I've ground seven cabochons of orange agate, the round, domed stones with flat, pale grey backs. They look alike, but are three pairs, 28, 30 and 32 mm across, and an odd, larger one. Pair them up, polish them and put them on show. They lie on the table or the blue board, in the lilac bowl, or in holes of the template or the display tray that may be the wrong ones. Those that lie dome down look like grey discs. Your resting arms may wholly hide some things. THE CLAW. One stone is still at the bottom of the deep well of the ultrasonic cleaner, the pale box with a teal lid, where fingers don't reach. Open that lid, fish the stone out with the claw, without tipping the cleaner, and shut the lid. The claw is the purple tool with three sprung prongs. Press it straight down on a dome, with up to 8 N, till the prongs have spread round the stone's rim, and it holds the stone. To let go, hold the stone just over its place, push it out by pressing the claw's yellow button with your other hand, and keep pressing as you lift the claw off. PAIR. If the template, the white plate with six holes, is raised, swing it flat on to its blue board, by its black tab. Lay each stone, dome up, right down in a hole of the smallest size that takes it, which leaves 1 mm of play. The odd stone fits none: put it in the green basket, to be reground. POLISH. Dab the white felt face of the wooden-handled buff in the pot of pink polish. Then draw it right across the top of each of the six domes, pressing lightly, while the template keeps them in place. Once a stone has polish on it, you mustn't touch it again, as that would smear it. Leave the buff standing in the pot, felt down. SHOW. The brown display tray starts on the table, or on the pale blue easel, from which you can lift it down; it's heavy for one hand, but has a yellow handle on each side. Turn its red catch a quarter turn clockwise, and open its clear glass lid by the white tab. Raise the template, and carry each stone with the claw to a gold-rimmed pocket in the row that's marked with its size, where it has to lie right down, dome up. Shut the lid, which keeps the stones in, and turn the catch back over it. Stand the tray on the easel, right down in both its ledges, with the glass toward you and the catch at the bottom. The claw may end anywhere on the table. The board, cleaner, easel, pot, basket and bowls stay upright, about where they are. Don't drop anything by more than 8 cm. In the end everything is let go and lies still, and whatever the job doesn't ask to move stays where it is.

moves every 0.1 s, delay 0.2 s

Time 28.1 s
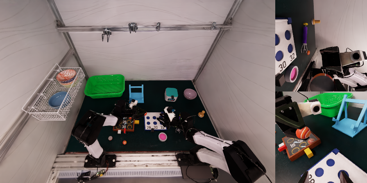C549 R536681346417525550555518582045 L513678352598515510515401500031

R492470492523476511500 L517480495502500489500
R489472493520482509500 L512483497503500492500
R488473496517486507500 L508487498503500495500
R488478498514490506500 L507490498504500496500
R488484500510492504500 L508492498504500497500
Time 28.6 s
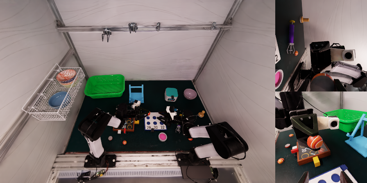C549 R534676347405506532532508594045 L518674350599503510503400503031

R490489499507493503500 L507493498503501497500
R491491500506495503500 L506494498503501498500
R491493501505496502500 L505494498503501498500
R492495501503496502500 L505493498503501498500
R495494502503497501500 L505493498503501498500
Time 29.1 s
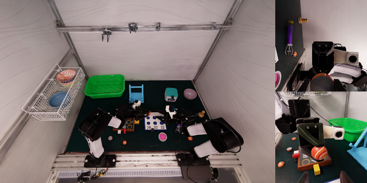C549 R531674347404502527527503596045 L519674350599503511502400503031

R497495503503498501500 L505493498503501498500
R498496502503498501500 L504493499503501498500
R498496502503498501500 L502494500503500498500
R498496502502498501500 L501495501502500498500
R498497501 L501497501
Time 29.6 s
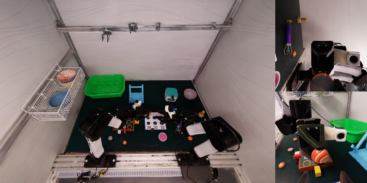C549 R530673347403501526526502597045 L520673349599502510502400502031

R499498499 L501499501
R499500499
hold
hold
hold
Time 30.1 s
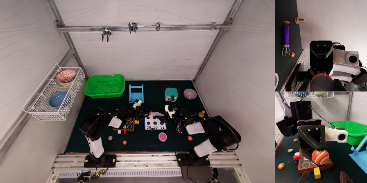C549 R529672347403500525525501597045 L520672349599500510500400500031

hold
R493499500
R487498500
R484498501
R489500504
R492503507498504499500
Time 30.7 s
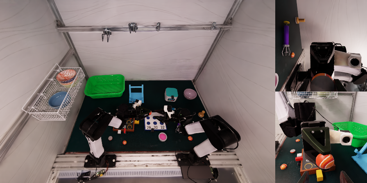C549 R526671345402499521521500598045 L520672349599500510500400500031

R493505507498504499500
R493505507498504499500
R493505507498504499500
R494503508499504499500
R494503507499504499500
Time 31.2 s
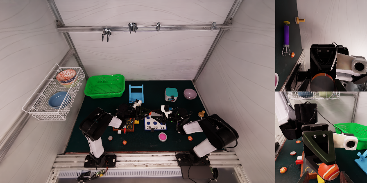C549 R522671346402499521521500598045 L520672349599500510500400500031

R497503507499504499500
R499504506498503499500
R500504505498503499500
R500504505498503499500
R501505504498503499500
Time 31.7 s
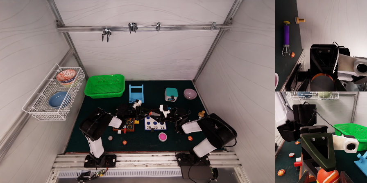C549 R520670346402498521521499598045 L520672349599500510500400500031

R501504504498503499500
R501504503498502499500
R500503502
R500502501
hold
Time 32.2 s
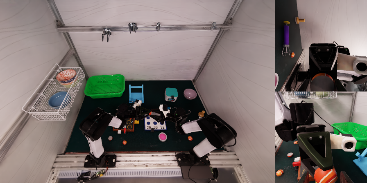C549 R521671348403499524524501597045 L520672349599500510500400500031

hold
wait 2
R500500499501500500495
R500500499501500500495
R500500499501500500492
R500500500501500500492
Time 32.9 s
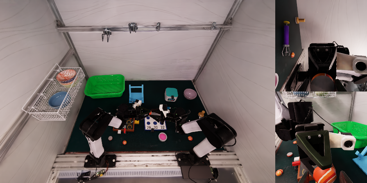C549 R521672348403500524524501597042 L520672349599500510500400500031

R500500500501500500492
R500499500501500500492
R500498500501500500492
R500498499501500500492
R500499499501500500495
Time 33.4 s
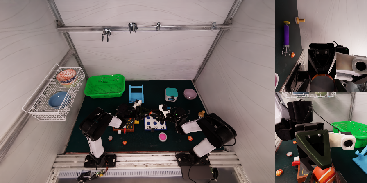C549 R521672348403500524524501597032 L520672349599500510500400500031

R500499499501500500495
R500499499501500500506
hold
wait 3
L500500500500500500515
L500500500500500500515
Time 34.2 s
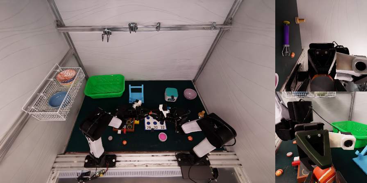C549 R521672348403500524524501597032 L520672349599500510500400500031

L500500500500500500510
R502499501
R502499501
hold
R512499499 L491499503
R522498497 L482499505
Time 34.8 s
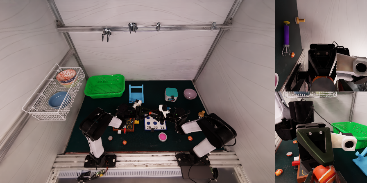C549 R520672347403500524524499597032 L520672349599500510500400500045

R523502496494503494500 L480484505
R518506495490505488500 L480470504
R509509494490503489500 L488470498
R507523498485505485500 L493478497
R508534505481508482500 L496494498
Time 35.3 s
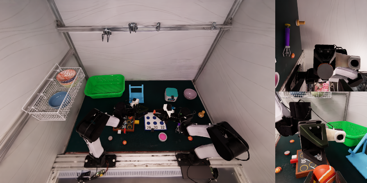C549 R527668347404502529529498596032 L515668352599500512500400500045

R510534507480511479500 L496502499
R512529506482511479500 L496500499
R513532505482511478500 L496499500
R515536504481511477500 L496498499
R517537503481512477500 L498497499
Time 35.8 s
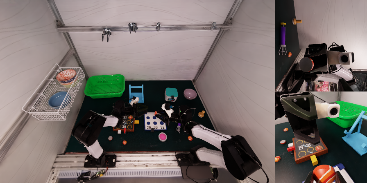C549 R531675348412529538542508590032 L515666351599500510500400500045

R518534502482512478500 L499496498
R518532502483512478500 L499497498
R518530502484512479500
R518530503484511479500
R519531503483512479500
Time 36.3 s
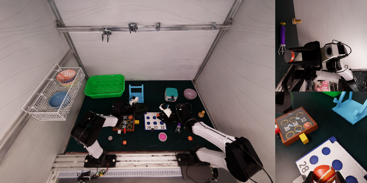C549 R536685349428556541556512582032 L514665351600500510500400500045

R519529502483512479500
R518527501483512479500
R518525501483513479500
R517524501483513479500
R517522499483514479500
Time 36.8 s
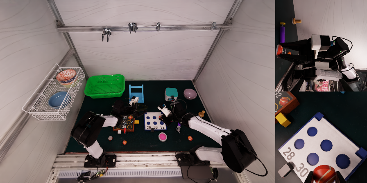C549 R543696351453580537571509570032 L514665351600500510500400500045

R516520498484513480500
R513514497487511485500
R510513495490508489500
R506512494492507492500
R502512494493505493500
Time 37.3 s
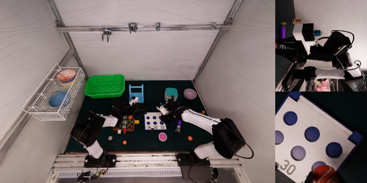C549 R547702352474592529580503560032 L514665351600500510500400500045

R500511496493505493500
R499509498495504495500
R498508498496503497500
R499506498497502498500
R499505498497502499500
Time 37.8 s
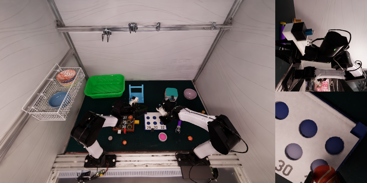C549 R547705350482595525583501556032 L514665351600500510500400500045

R499505498497501499500
R499505498497501499500
R499505498497501499500
R499505498497501499500
R499503499
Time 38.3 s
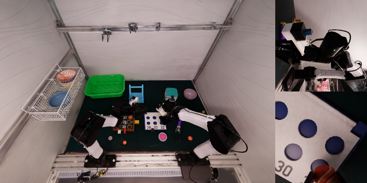C549 R547706350483595525583501555032 L514665351600500510500400500045

hold
hold
hold
hold
hold
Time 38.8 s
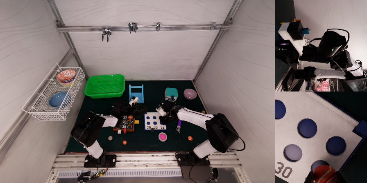C549 R547707350483596523584501555032 L514665351600500510500400500045

hold
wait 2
R498503497
R497506494
R498510495
R500513496
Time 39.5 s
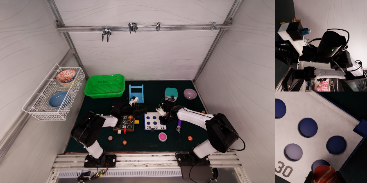C549 R547707350484596523584501555032 L514665351600500510500400500045

R503513497
R503512498
R502510498
R503509497
R505509495
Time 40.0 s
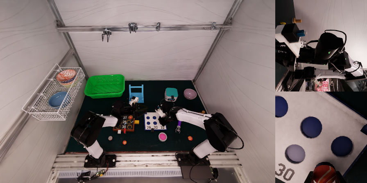C549 R546709349483596523583502555032 L514665351600500510500400500045

R506507493
R506506492
R505504494
R504502496
R503501496
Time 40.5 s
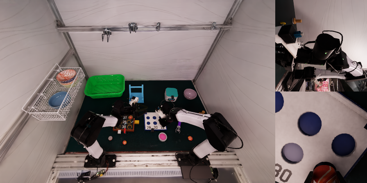C549 R546711348484596522584501555032 L514665351600500510500400500045

R503501496
R503501496
R503501496
R503501496
R503501496
R503501496
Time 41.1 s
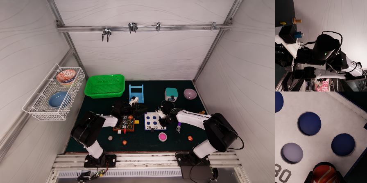C549 R546711348483596524584501555032 L514665351600500510500400500045

R502501497
R502501497
R502501497
R502501497
R502501497
R502501497
R502501497
R502501497
R502502498
R502502498
R501500499
R500499501500500500500
R500499501500500500514
R500499501500500500509
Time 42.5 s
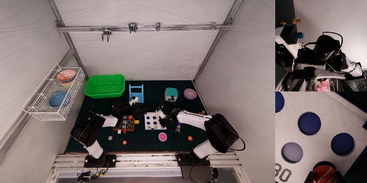C549 R547711348483595524584501555032 L514665351600500510500400500045

R499499502501500500505
R495496508503500502500
R494496510504500503500
R494496509504500503500
R494484509504500502500
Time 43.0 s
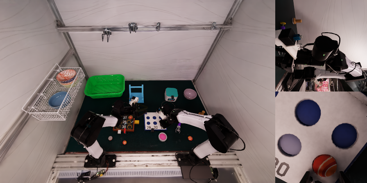C549 R548712345485597521584501555042 L514665351600500510500400500045

R495473507503500502500
R506465501502502500500
R517462494500504499500
R524470488498506497500
R533482481495507495500
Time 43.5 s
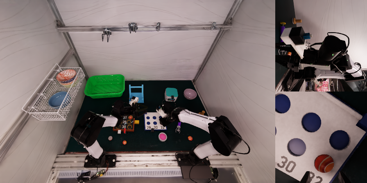C549 R547704347483595525584501555042 L514665351600500510500400500045

R539491478495507494500
R544496475495507494500
R535501478495505495500
R534504476494503494500
R535505476495502494500
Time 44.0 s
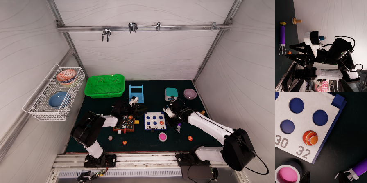C549 R561696340487596525589500545042 L514665351600500510500400500045

R541506473495503494500
R533504478496502495500
R532506478495501495500
R534508477495501495500
R537509474494502495500
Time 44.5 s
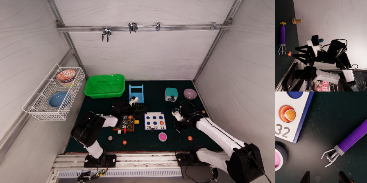C549 R573697334493597523592498539042 L514665351600500510500400500045

R538510472494502495500
R534511473494501496500
R527511476494499496500
R521512479494498497500
R517513483494498497500
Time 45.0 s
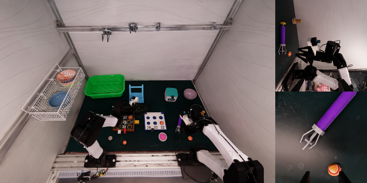C549 R587699327499598521595494531042 L514665351600500510500400500045

R515513485495499498500
R511510488496499498500
R508509492497498499500
R506509494498497499500
R506510495498498499500
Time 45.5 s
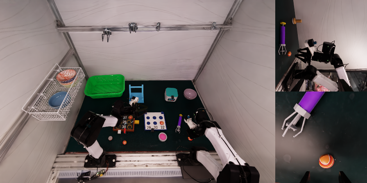C549 R593703322502598517595493529042 L514665351600500510500400500045

R505510496
R504508497
R504508498
R504508498
R503506498
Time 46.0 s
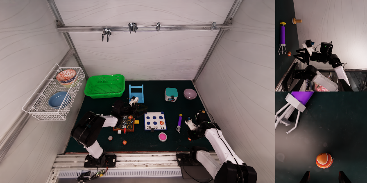C549 R595706320503599516595492529042 L514665351600500510500400500045

R501505499
R499503499
R499503498
R499503497
R499503497
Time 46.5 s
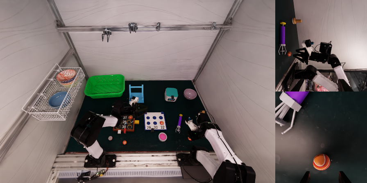C549 R596707321504598517595491530042 L514665351600500510500400500045

R499503497
R499502498
R499501499
hold
hold
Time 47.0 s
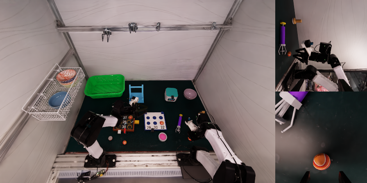C549 R597707320504599516595491531042 L514665351600500510500400500045

R499507498493500502500
R500512497487500503500
R501512498486500503500
R501508503493500502500
R502502509500500500500
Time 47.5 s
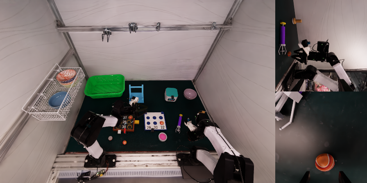C549 R596712317500600501595500531042 L514665351600500510500400500045

R502502510
R501504507500500500500
R501504505
R501504503
R501505503
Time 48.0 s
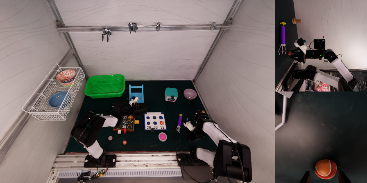C549 R596715319500600499595501531042 L514665351600500510500400500045

R500504501
R500503500
hold
hold
hold
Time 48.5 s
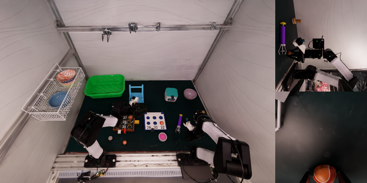C549 R597716320500600500595500531042 L514665351600500510500400500045

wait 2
R499500499500500500495
R499500499500500500495
R500500499500500500492
R500500499500500500492
R500500499500500500492
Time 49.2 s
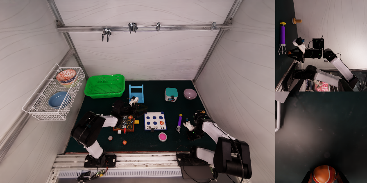C549 R597716320500600500595500531036 L514665351600500510500400500045

R500500499500500500492
R500500500500500500495
R500500499500500500495
R500489499500500500506
R499478499
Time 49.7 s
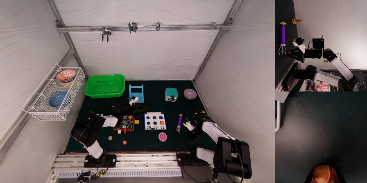C549 R597716320500600500595500531032 L514665351600500510500400500045

R488467510502498501500
R477460523505496502500
R468467529506496503500
R466477529505499504500
R467485528504501504500
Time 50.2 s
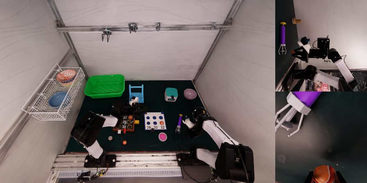C549 R593707324499600504593499537032 L514665351600500510500400500045

R467489530503502503500
R466489535506502503500
R465489540508502503500
R464489542508502504500
R463490543509502504500
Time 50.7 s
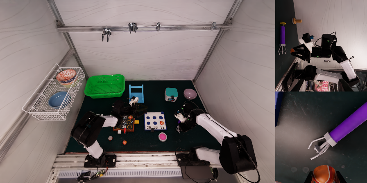C549 R579703332496600506590501543032 L514665351600500510500400500045

R463491543509502504500
R462492543509501504500
R462493544509501504500
R467494540509501504500
R468495539509500504500
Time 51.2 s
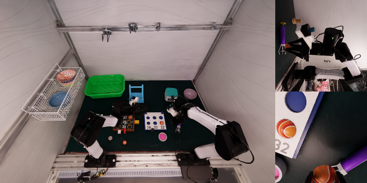C549 R566702344492599511589502545032 L514665351600500510500400500045

R469496537509500503500
R472497533508500503500
R475499530508500503500
R480499527508500503500
R481500526508500502500
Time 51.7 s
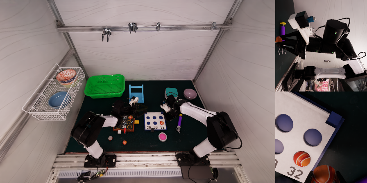C549 R555703354489598516588502548032 L514665351600500510500400500045

R483498523508500502500
R484499521507501502500
R487499518507501502500
R487501517506501501500
R488502516506501501500
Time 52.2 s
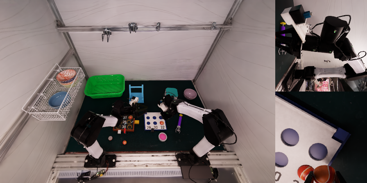C549 R551705357487597519587502550032 L514665351600500510500400500045

R490501514505502501500
R492501513505502500500
R492502511504502500500
R493502510504502500500
R495502509503502500500
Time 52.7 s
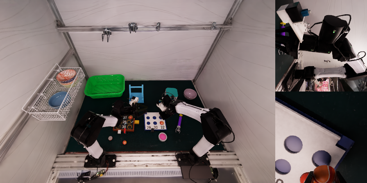C549 R548706359485597521586503550032 L514665351600500510500400500045

R496501509503502500500
R497501509503502500500
R497501509503502499500
R497501508503501499500
R497500507503501499500
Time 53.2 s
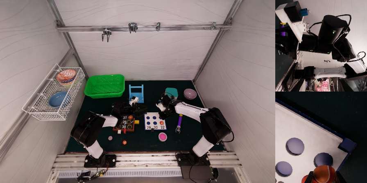C549 R547706359485597521586503550032 L514665351600500510500400500045

R498498507
R499497506
R499497504
R499498503
R499498502
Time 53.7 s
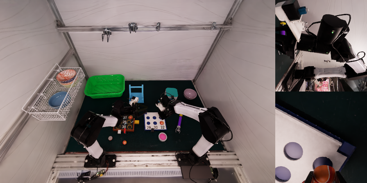C549 R547707360486596523587501549032 L514665351600500510500400500045

hold
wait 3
R499504499
R498508498
R498511497
R500513497
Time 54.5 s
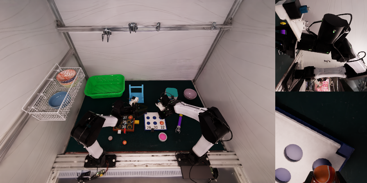C549 R546707361486596524587501549032 L514665351600500510500400500045

R502512496
R503512494
R504512494
R505511492
R506511491
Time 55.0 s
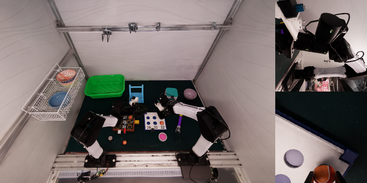C549 R545709362485596525587501550032 L514665351600500510500400500045

R506509489
R506507489
R506505491
R505503493
R504501494
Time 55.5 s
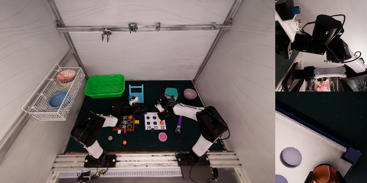C549 R546711360485596524587501550032 L514665351600500510500400500045

R503501495
R504501494
R503501494
R503501495
R503501496
